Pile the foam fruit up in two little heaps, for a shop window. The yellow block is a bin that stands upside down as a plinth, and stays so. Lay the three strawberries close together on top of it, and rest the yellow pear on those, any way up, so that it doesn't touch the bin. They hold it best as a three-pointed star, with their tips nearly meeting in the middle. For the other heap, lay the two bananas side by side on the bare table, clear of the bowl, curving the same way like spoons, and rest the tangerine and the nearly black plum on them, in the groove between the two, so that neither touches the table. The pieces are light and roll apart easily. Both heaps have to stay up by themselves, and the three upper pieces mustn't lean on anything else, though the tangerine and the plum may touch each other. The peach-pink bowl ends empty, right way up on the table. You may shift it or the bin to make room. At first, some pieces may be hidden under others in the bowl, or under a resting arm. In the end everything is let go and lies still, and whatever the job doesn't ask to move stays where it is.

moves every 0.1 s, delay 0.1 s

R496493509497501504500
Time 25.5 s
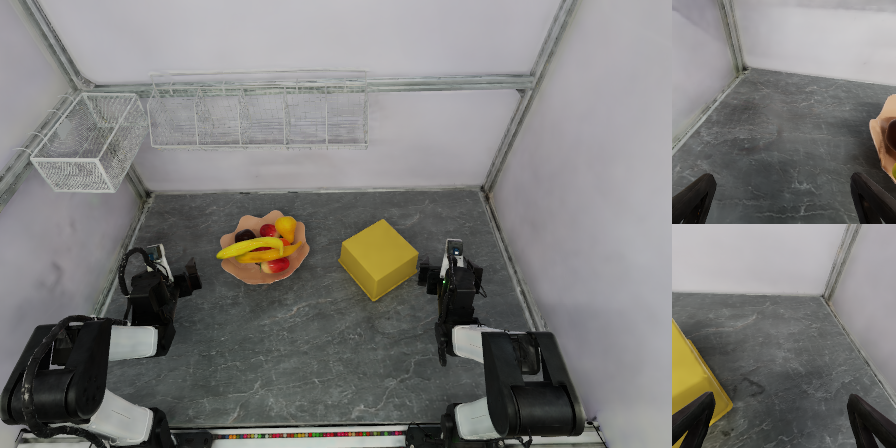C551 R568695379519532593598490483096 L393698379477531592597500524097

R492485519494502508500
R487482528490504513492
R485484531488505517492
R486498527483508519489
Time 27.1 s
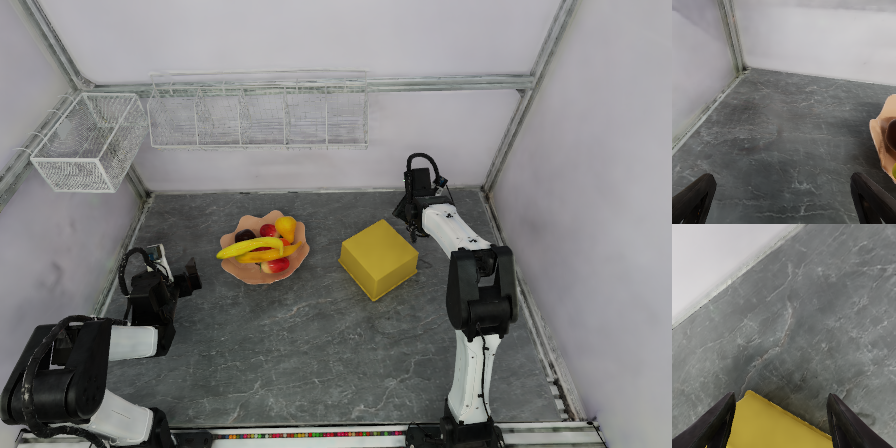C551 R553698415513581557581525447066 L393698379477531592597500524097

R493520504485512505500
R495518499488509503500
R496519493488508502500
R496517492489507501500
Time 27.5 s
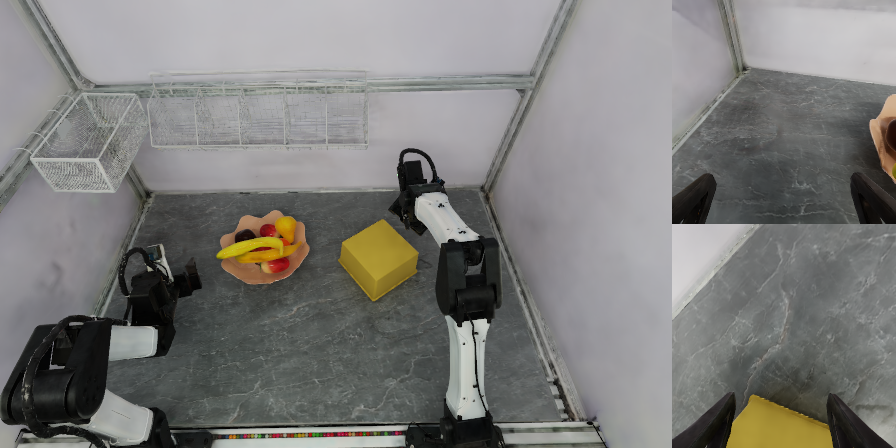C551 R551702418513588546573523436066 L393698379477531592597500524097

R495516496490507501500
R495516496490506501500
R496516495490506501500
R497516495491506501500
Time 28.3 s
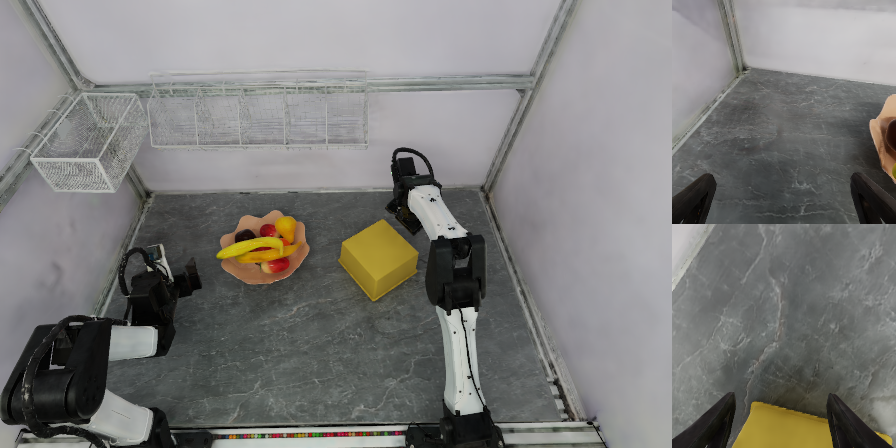C551 R550707420514592537565519427066 L393698379477531592597500524097

R499507492495501499500
R498507494496501499500
R498506494496501499500
R498506496497500499500
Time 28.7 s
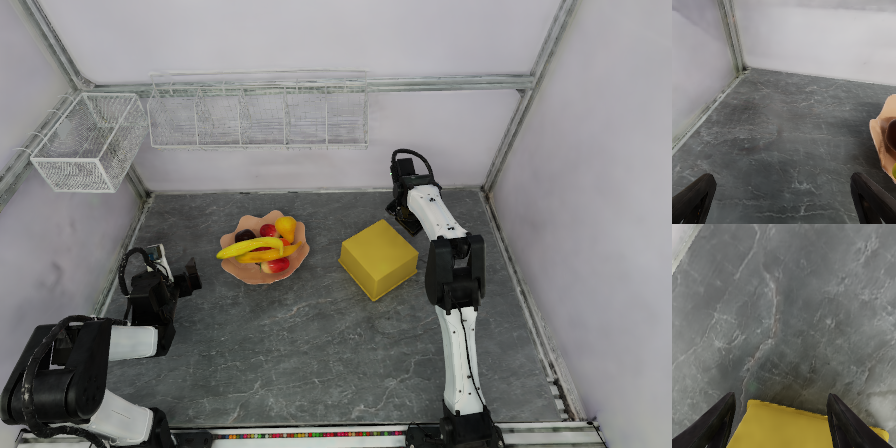C551 R549708419514593535565518426066 L393698379477531592597500524097

R499505497
R501503498
hold
hold
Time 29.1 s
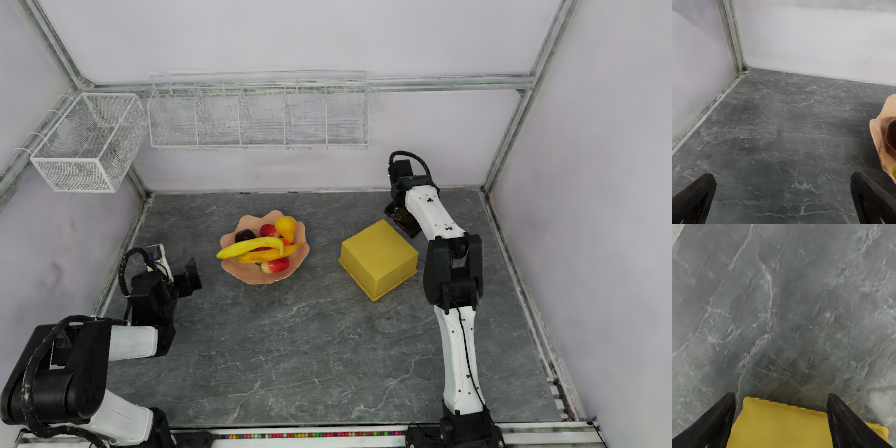C551 R549709418515593533565516426066 L393698379477531592597500524097

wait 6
R495502493
R489504486
R484501482
R481486485504500501500
R477475488507499501500
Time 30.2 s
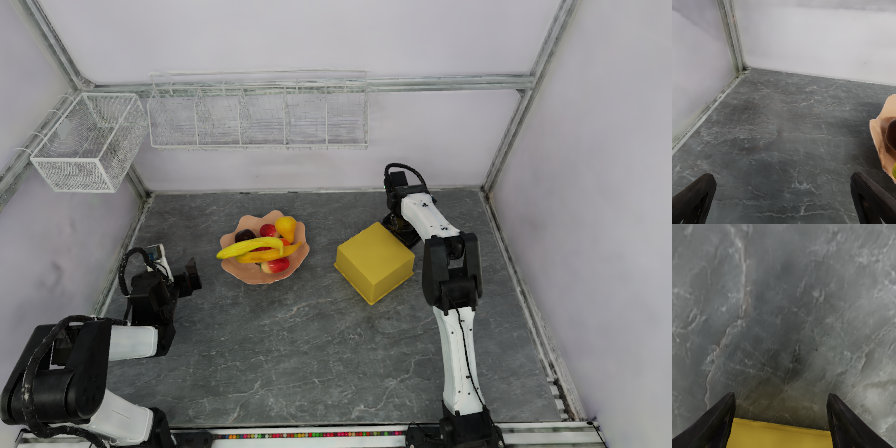C551 R547717412517595527565510425066 L393698379477531592597500524097

R476473486507500502500
R473476480506501502500
R469479475506501502500
R477482481505501502500
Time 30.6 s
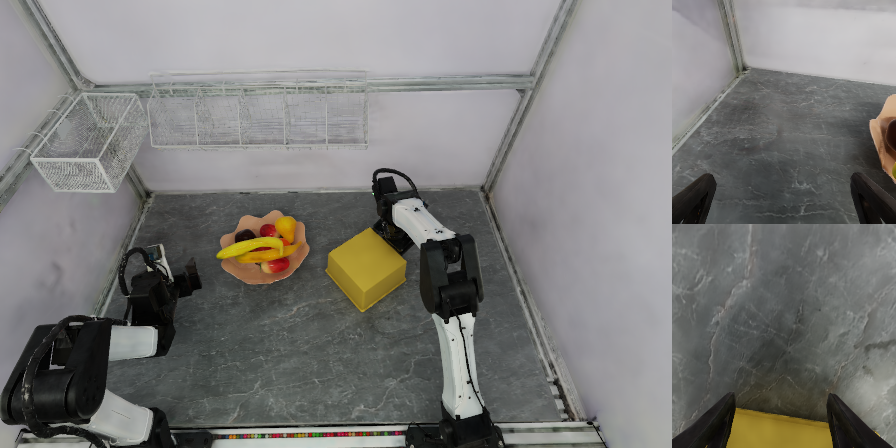C551 R540715406517594529566511426066 L393698379477531592597500524097

R475483480505501502500
R475484479505502502500
R481485482504502502500
R475485478504501502500
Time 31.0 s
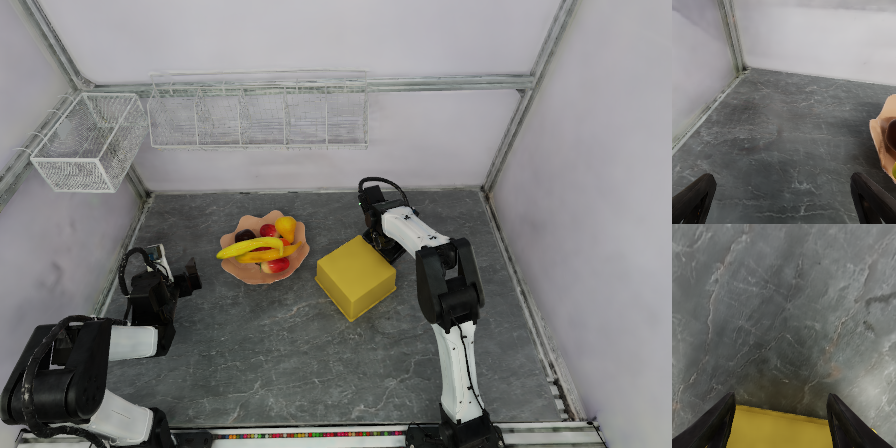C551 R533714399517594530566511426066 L393698379477531592597500524097

R473485476504502502500
R480486479503502502500
R477485477503502502500
R476486474503502502500
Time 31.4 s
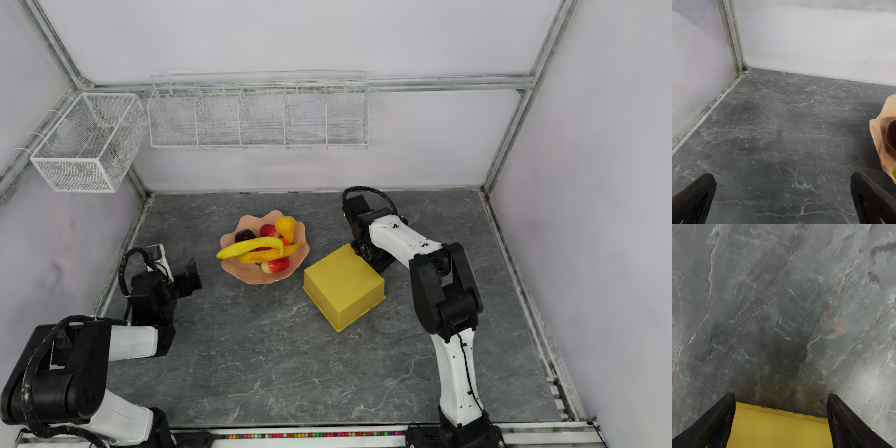C551 R525713392516594531567512427066 L393698379477531592597500524097

R483486478503502502500
R479487477502501502500
R481487479502502502500
R482488478502502502500
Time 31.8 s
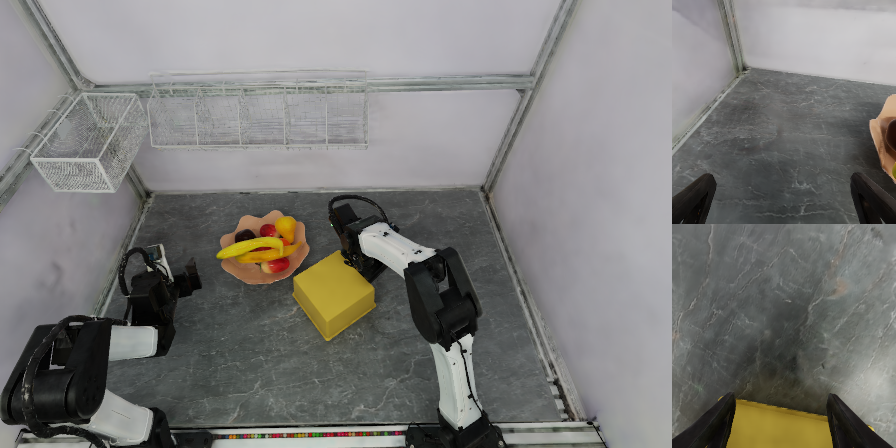C551 R518713386516593532566513426066 L393698379477531592597500524097

R487489481
R490489483
R493488486
R493488485
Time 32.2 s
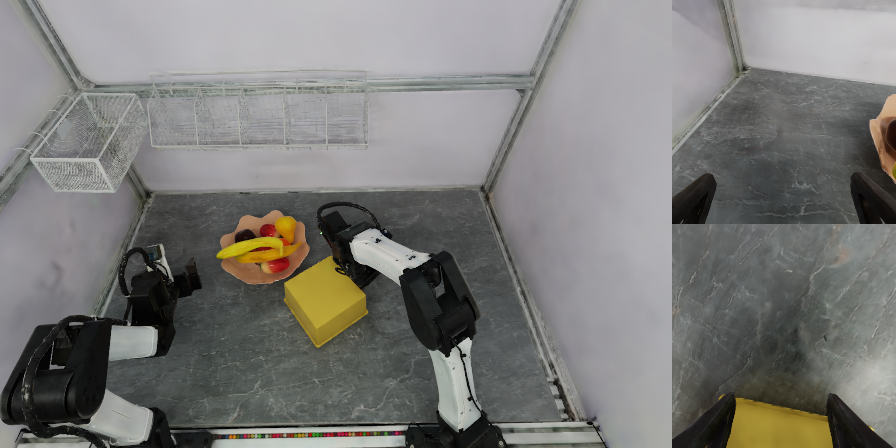C551 R513713381516593532566514426066 L393698379477531592597500524097

R492489485
R493489486
R494490486
R495490487
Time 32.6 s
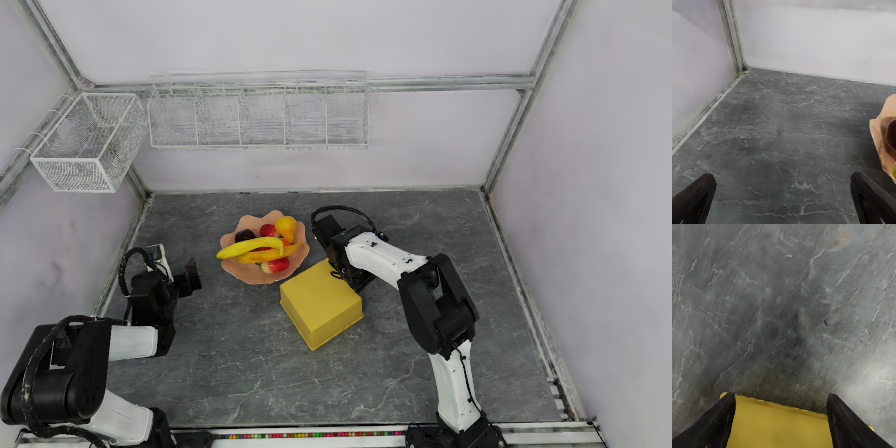C551 R510712378516593533565515426066 L393698379477531592597500524097

R495490486
R497490488
R499490489
R500490491
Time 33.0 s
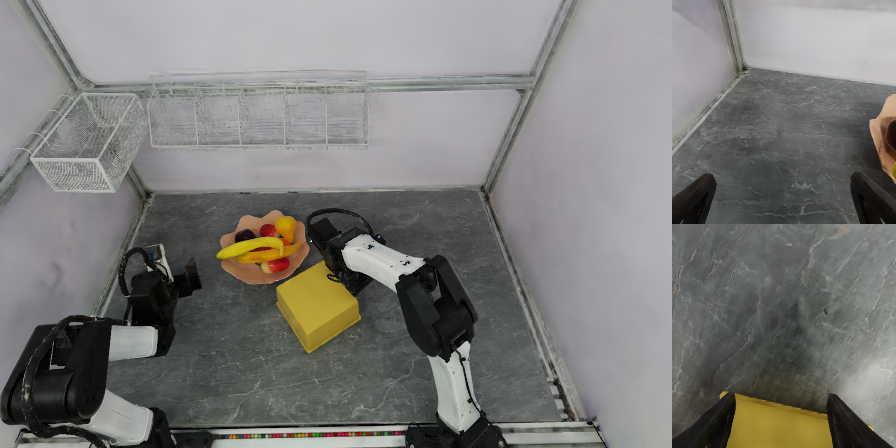C551 R509712377516593533565516426066 L393698379477531592597500524097

R501490492
R501490493
R501490493
R500491494
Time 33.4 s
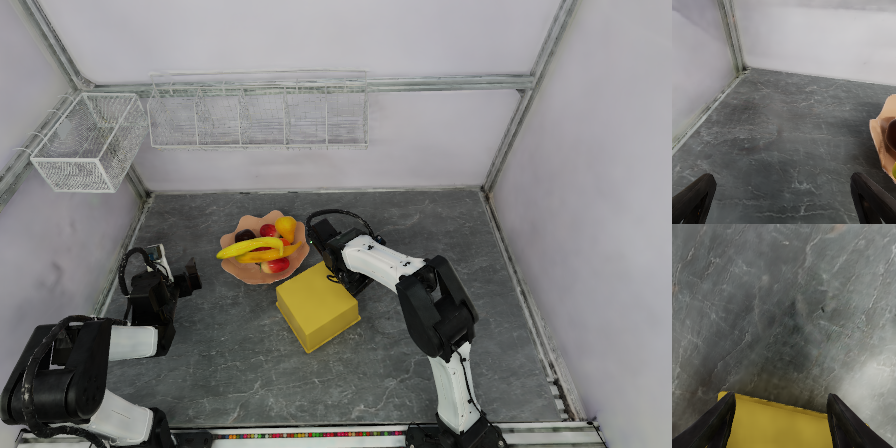C551 R509712376516593533565515426066 L393698379477531592597500524097

R500493497
R500497499
hold
hold
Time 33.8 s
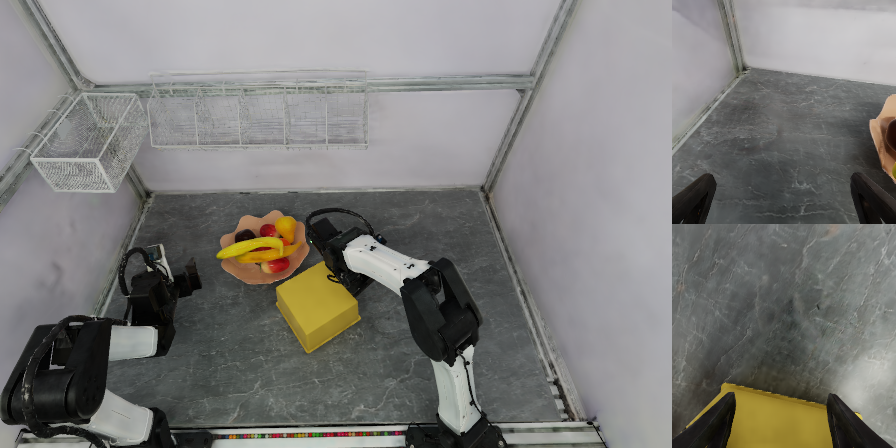C551 R509709375515593533565516426066 L393698379477531592597500524097

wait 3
R506493504 L508494504498500495500
R512485508 L516487507496501489500
R524478510499499501500 L520483510495501484491
R533471512498498502500 L519479512495499480491
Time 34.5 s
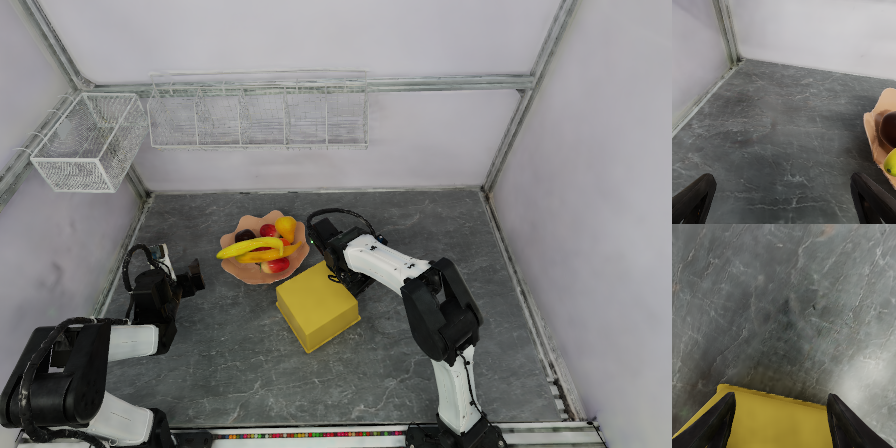C551 R511709374516593532565514425066 L396698379480536591597496523095

R529472512499497503500 L513489507494499483495
R529474510499495503500 L513499504492499482493
R530478508498493504500 L515501502491499482493
R532479506498492504500 L516495505492499482495
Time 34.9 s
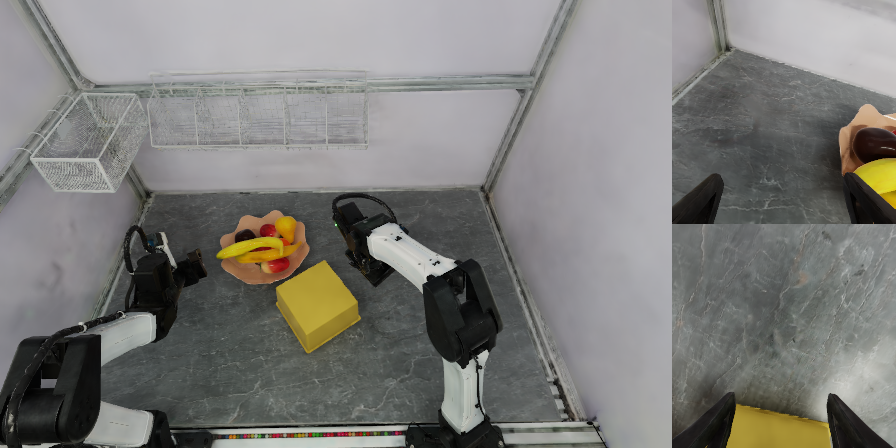C551 R523702378514595530564514425066 L400696382485546588594480526083

R537479506498492504500 L517489507493499482492
R539480504498491504500 L517489507493498482493
R536484502498490504500 L517491505493498482500
R536485502498490503500 L517493505492497482493
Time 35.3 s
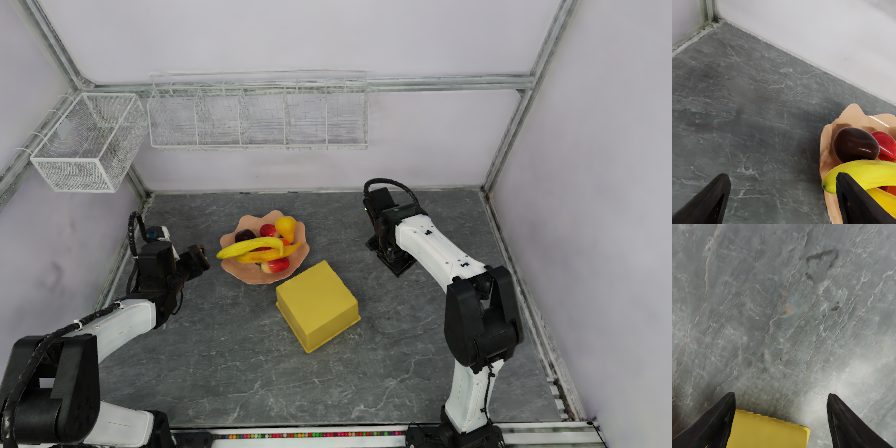C551 R535696380509595529566516426066 L404694384491553585590468529076

R536485502499489504500 L517495505491496482493
R535485503500489504500 L516497505490496483495
R536483505502489504500 L517499505489496483492
R535481506503489504500 L516501504488496483493
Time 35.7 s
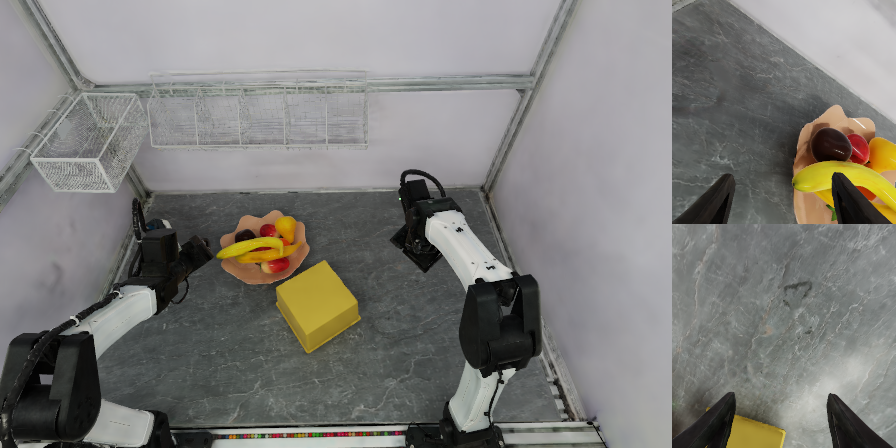C551 R548692380505596527569517429066 L409692386498559581583456534068

R533480507504489503500 L516501504489495483500
R520483507504490503500 L518500505487494482493
R507485508505492502500 L521499505485493480493
R498487508505493501500 L523498506484492479489
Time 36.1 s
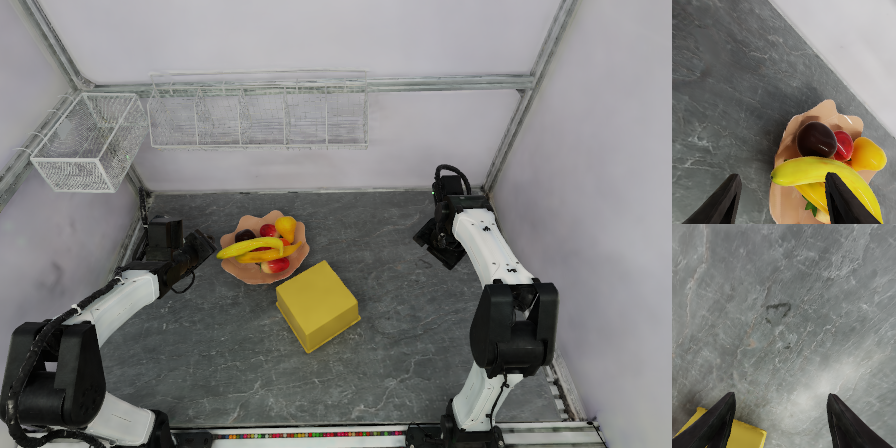C551 R560690380501596527572518433066 L414692389505568573572447545056

R496488508504495501500 L523499505483491479493
R497489508504496501500 L523502503481490479490
R497489508504497501500 L523504502480489479493
R498491508504498501500 L523503501479488480495
